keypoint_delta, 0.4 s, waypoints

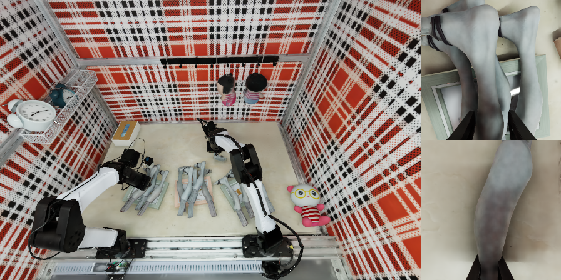R 16 861 636, -1 94 34, 100 1 2, 17. L -332 807 393, 13 97 22, 92 -3 -40, 36. Camera 876, -1 77 64, 100 2 0

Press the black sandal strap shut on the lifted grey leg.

R502434490494506471459511465 L543392490501513501450465577
